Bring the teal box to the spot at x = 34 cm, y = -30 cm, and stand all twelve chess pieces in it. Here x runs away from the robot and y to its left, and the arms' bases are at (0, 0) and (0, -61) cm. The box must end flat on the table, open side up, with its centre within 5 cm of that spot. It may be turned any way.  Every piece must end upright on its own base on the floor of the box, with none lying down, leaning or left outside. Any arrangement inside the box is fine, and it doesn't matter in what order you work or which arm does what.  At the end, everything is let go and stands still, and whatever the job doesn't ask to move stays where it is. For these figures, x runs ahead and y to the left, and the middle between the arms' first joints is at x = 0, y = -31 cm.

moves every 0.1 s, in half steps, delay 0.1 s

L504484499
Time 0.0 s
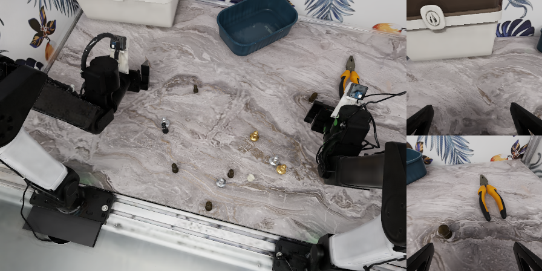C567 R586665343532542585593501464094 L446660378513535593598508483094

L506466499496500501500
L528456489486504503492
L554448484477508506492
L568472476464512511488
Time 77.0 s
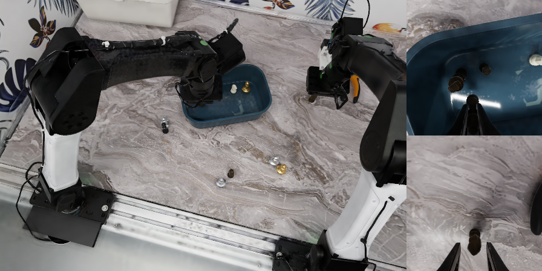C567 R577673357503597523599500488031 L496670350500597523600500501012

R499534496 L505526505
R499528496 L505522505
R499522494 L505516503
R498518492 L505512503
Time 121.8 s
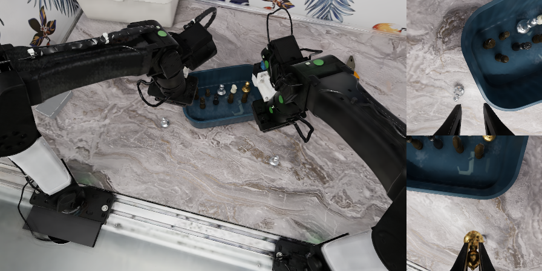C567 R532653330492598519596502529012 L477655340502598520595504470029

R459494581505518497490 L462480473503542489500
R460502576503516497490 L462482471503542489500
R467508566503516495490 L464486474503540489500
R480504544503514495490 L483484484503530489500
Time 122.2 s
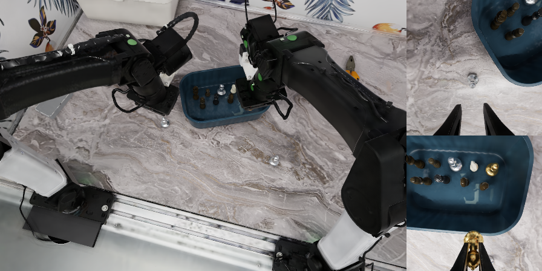C567 R525654341492598521597502525012 L468655335505598519590504456029

R492514527503510495490 L505500495503524489500
R498522515503508495490 L517512502503520489500
R498528517503508495490 L517520504501516489500
R500534516503508495490 L518516506501514489500
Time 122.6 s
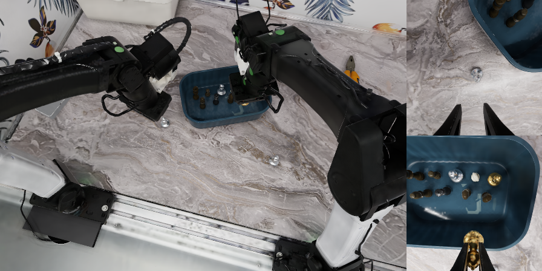C567 R524657344493598521598502522012 L466658334507598518585503448029

R501534512501506496490 L521512509503512489500
R500530508501506496490 L520512507501510489500
R501526510501506496490 L520512505502508491500
R500524508501506496490 L518510506502508491500
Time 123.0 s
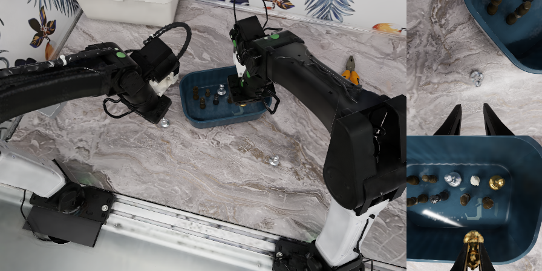C567 R523661345493598521598502521012 L467661335509598518584503445029

R502526508501504496490 L517510504502508491500
R501524506500504494490 L517508504500508492500
R503520503500504494490 L517502504500506492500
R503514503500504494490 L517498502500504492500
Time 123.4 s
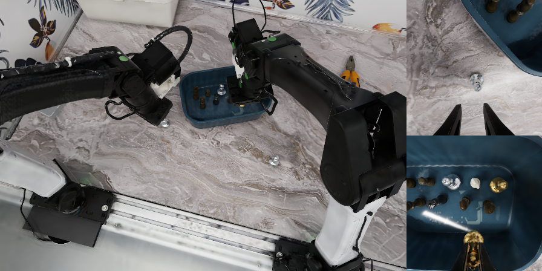C567 R523663346494598521598502520012 L467664335509598518582503443029

R504508501501504496490 L515494500502504491500
R504508501501504496490 L515494500500504492500
R504508499501504496490 L514492498500504492500
R504508499500504494490 L515490500500504492500
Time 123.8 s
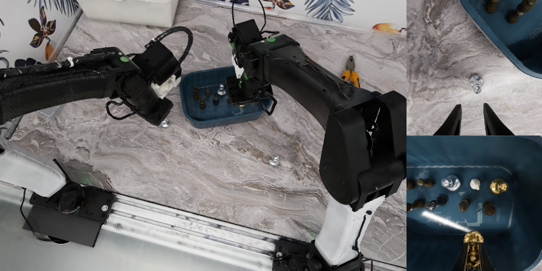C567 R523664346493598521598502520012 L467664335509598518582502443029

R504506499500504494490 L515490500500504492500
R504506499500504494490 L513490501500502492500
R504506499501504496490 L515490500500502492500
R504506499501504496490 L513490501500502492500
R504506499501504496490 L515490500500502492500
R504504499501504496490 L515490500500502492500
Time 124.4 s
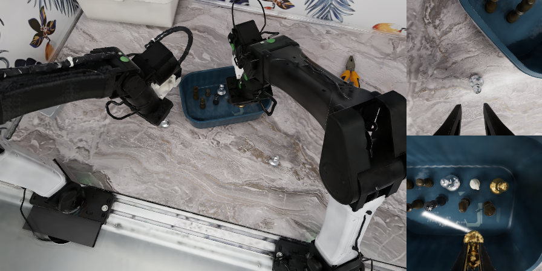C567 R523664346494598521598502520012 L467664335510598518582502443029

R504504499501504496490 L515490500500502492500
R504504499 L515490500502502491500
L515490500502502491500
L513492501502502493500
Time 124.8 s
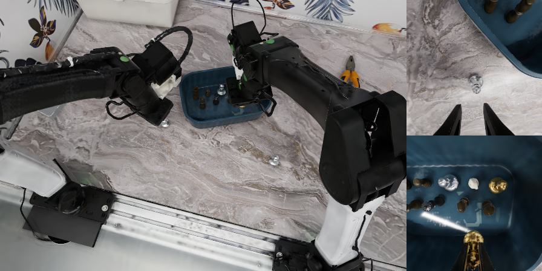C567 R523664346495598521598501519012 L468664336510598518582502443029

L510492499500502494500
L510492499500502494500
L510492499500502494500
L510492499500502494500
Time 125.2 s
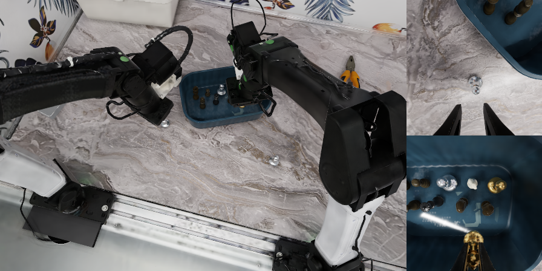C567 R523664346496598522598500518012 L468664336511598517582501443029

L510492499500502494500
L508492500500502494500
L508492500501502496500
L508492500
L508492500501502496500
R499516502 L511510503
R499528504 L514526505501502496500
R497536505 L514536507
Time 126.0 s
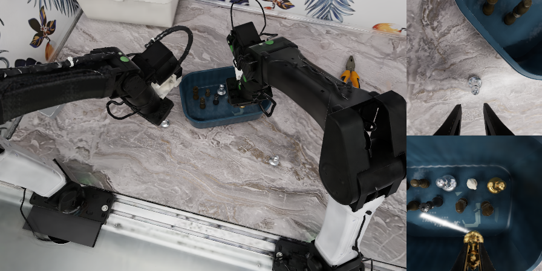C567 R524666346496598522598500518012 L468665336511598517582501443029

R498536507 L514534507
R498522507 L515518509504502493500
R496514509 L517510510504502491500
R498510509 L515510509504502493500
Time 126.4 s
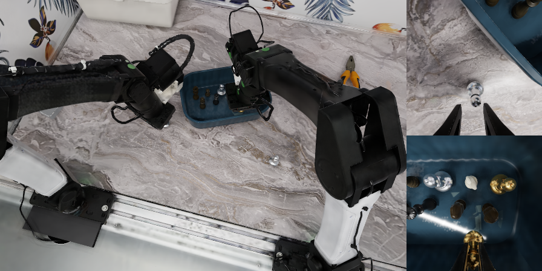C567 R523670346496598521598500518012 L469671336511598517582501443029

R498514509 L515512509502502493500
R499518504 L512516505
R499520504 L512516505
R501518504 L512516505
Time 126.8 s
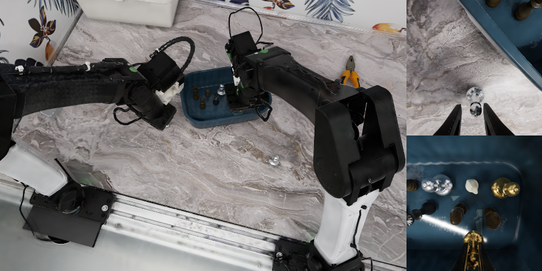C567 R523673347496598521598500518012 L469674337511598517582501443029

R499512504 L512508505
R499506504 L511502503
R501504504 L511498503
R501502504 L511498501
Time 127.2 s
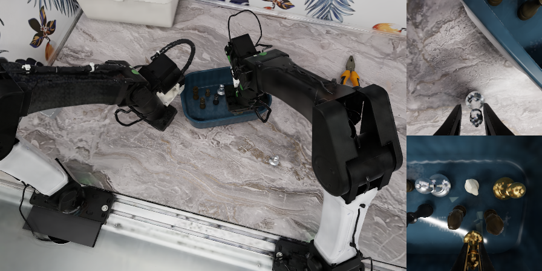C567 R523674347496598522598500518012 L469675337511598518582501443029

L508498500
L508498500
L508498500
L508498500
L508498500
L508498500
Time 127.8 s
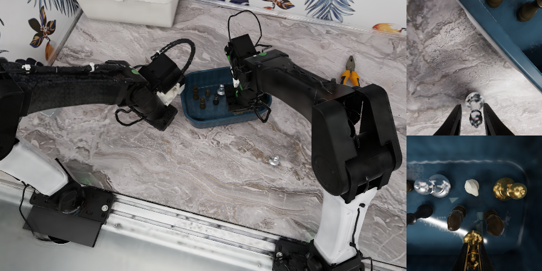C567 R523674347496598521598500518012 L470675337512598518582500443029

L506498500
L504498499
hold
hold
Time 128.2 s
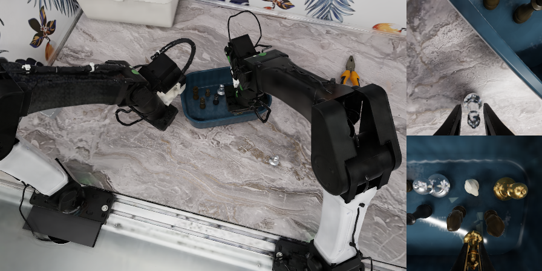C567 R523674347496598521598500518012 L470675337513598518582499442029

hold
R498498500500498500514 L502500500500500500471
R498498500500498500511 L500500500500500500471
R498498500500500500509 L500500500500500500489
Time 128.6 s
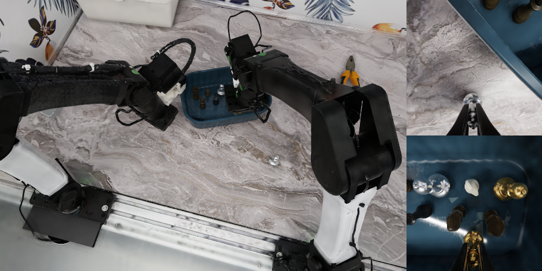C567 R523674347496598521598500518023 L470675337513598518582499442011

L500500500500500500490
L500500500500500500490
hold
R500482502 L500480500
R500464502 L500462500
R499434504 L502426500
R500408500 L505390503503498497490
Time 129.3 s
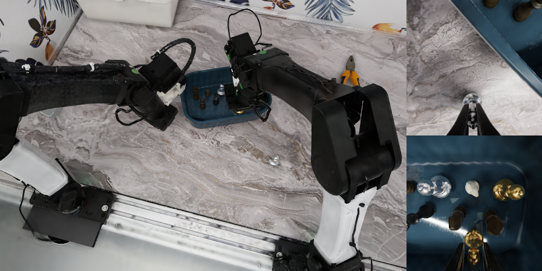C567 R523672348496598521598500518023 L470673336511598516582500442011

R508386483 L516366506505486497490
R518374465 L521362501502474500490
R533398434500502500500 L526406497499464502490
R541426417 L529450491495460505490
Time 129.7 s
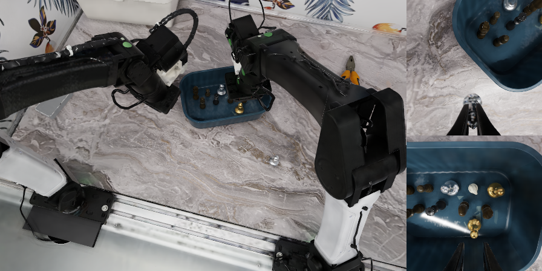C567 R524656345496597522598500518023 L477651340516596522586497450011

R545458408500504500500 L527488491492458510490
R548482405498504499505 L530500496494456510490
R548490412500506498505 L538492503500454506490
R547486418502506500500 L543486508503454503490
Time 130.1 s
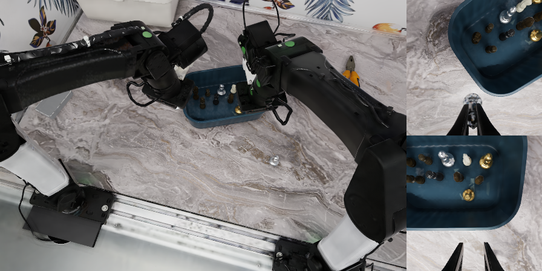C567 R530655332497598519598500518027 L483652339509598520593498464011

R546482422504506501500 L546486511502454501490
R545480425507506502500 L544490510503454503490
R545486425507506502500 L541492508503454503490
R544492423504506501500 L541498508503454503490
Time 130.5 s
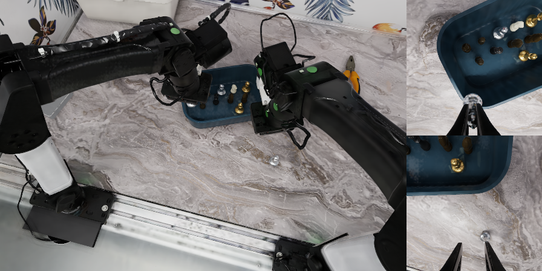C567 R537653319497598520599500516027 L492652341506598521598498482011

R544496423504506501500 L539504509503454505490
R543500425504506501500 L535508510503456505490
R531498445 L520504505503466505490
R519514470502504500505 L507514504503472505490
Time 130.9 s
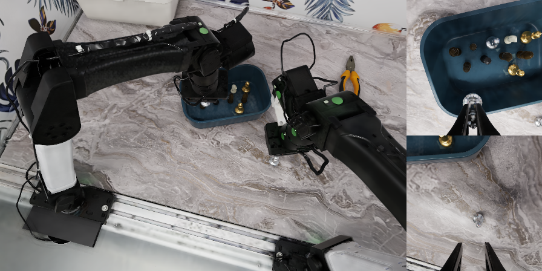C567 R543653308497598522599500514027 L500655342502598521600498500011

R510528489500502500505 L501520506503476505490
R509538496 L504526507505480505490
R506534499 L508528508505482505490
R503528503 L511522510507484502490
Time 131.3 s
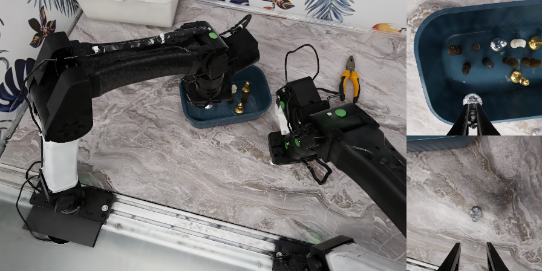C567 R544658306498598520599500513031 L500659343499598520600499510011

R503522503 L508518508505488503490
R502520501 L508514506507488502490
R504520501 L508512506507490502490
R504520499 L508512506507490502490
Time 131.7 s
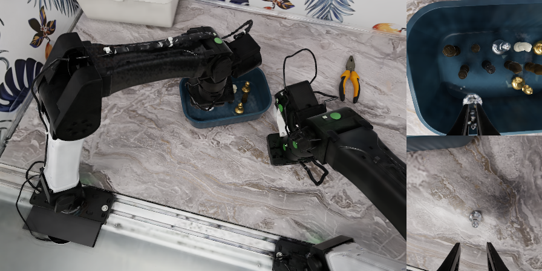C567 R544661307497598521599500513031 L501662343498598521599499514011

R504522499 L506514507505490503490
R503514497 L503510505505492503490
R503510497 L501504504505494503490
R503506495 L501498504505496503490
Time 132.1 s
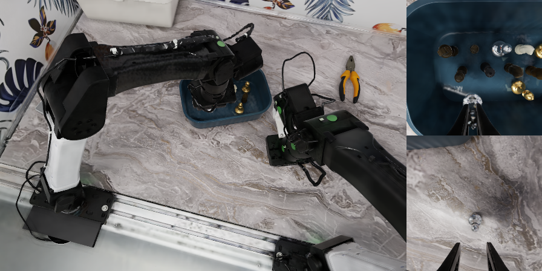C567 R544662308497598522599500512031 L502664344498598521599499517011

R505506495 L499498502505496505490
R504506493 L499498502505496505490
R504506493 L499498502505496505490
R504506493 L499498502503498505490
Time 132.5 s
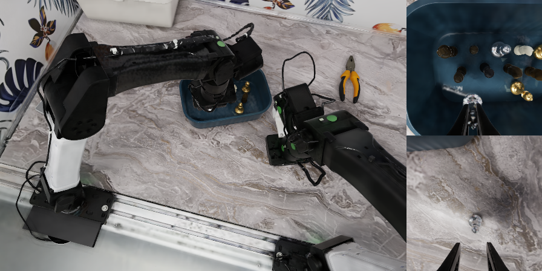C567 R544663308497598522599500512031 L502664344498598521598498517011

R504506493 L498498500503498505490
R504506493 L498498500503498505490
R504506493 L499496502505498503490
R504504493 L499496502505498503490
R503500497 L499496502505498505490
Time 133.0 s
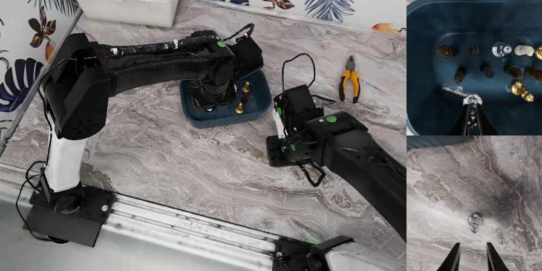C567 R544664307498598521599500512031 L502664344498598521598498518011

L498496500503498505490
R500496500 L498496500503498505490
R500496500 L498496500503498505490
R498496500 L498496500503498505490
R498496500 L498496500503498505490
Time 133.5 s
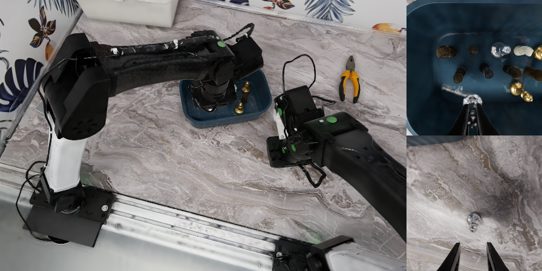C567 R544664307498598521599500512031 L502664344498598521598498518011

R500496500 L496496501
R500496498 L496498499
R500496498 L496498499
R500496498
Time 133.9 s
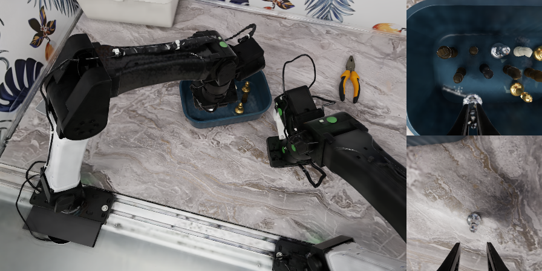C567 R544664307498598521599500512031 L502664344496597522598500518011

R498496500
R498496500
R498494500
R498496500
R498496500
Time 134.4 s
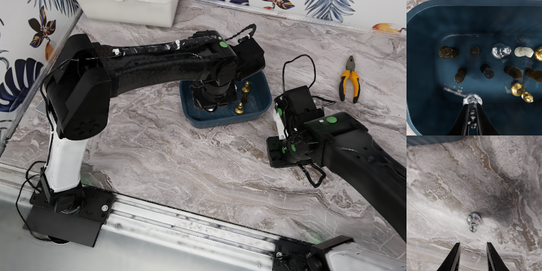C567 R544664307498598521599500512031 L502664344496597522598500518011

R498494500
R498496500
R499516502 L500516502
R497530505 L502528501
R498540507 L505538503
R497538511 L502540501
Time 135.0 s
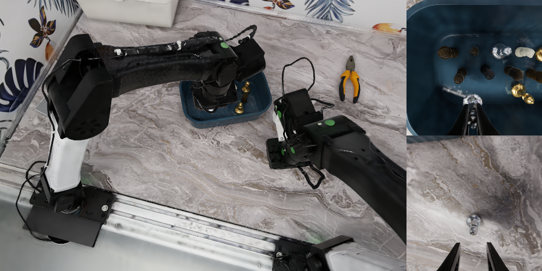C567 R545668306498598520599500512031 L502666344495597523598500518011

R497524513 L500532500
R495518514 L502526500
R497516511 L502524501
R498520507 L502526500
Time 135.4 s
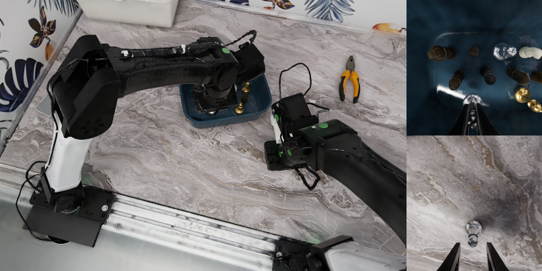C567 R544671308498598522599500512031 L503669345496597523598500518011

R497522505 L498528499
R497522505 L498528499
R498520507 L500526498
R498516507 L500524498
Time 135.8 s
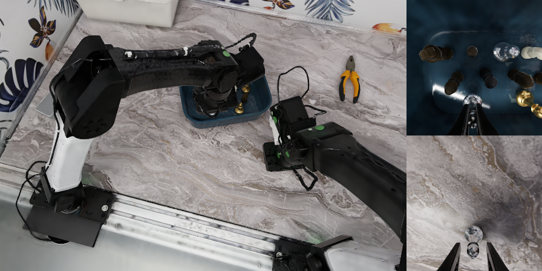C567 R544674308498598521599500512031 L503671345495597523598500518011

R497510505 L498520499
R497504505 L497516497
L496512499
L496512499
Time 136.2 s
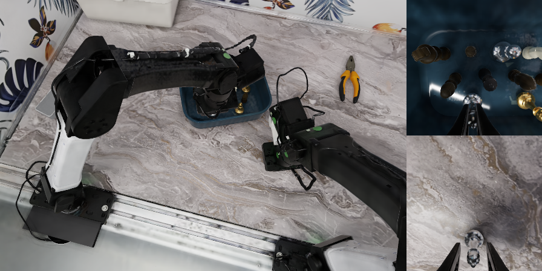C567 R544675309497597522599500512031 L504672345496597523598500518011

L495512497
L495512497
L495512497
L495512497
L495512497
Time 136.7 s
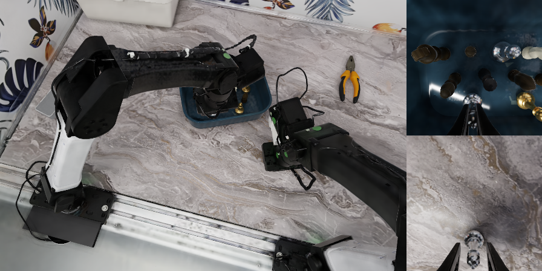C567 R544676309498598522599500512031 L503672345496597523598500518011

L498510499
L500504500
hold
hold
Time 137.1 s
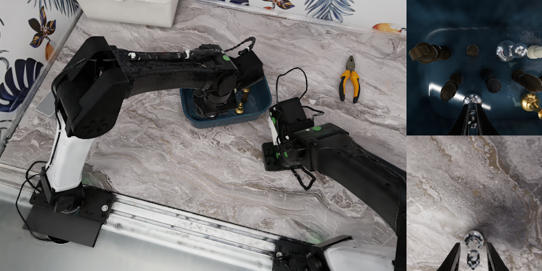C567 R544676309498598522599500512031 L503673344495597523598500518011

hold
R500500500500502500468 L500502500500500500514
R500500500500502500468 L500502500500500500514
R500500500500502500488 L498502500500500500511
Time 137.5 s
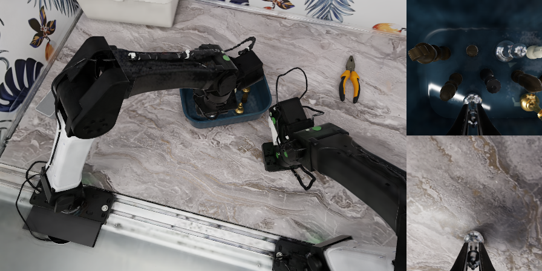C567 R544676309498598522599500512012 L503673345496597523598500518023

R500500500500502500488
R500500500500502500488
hold
R500482500 L500482500
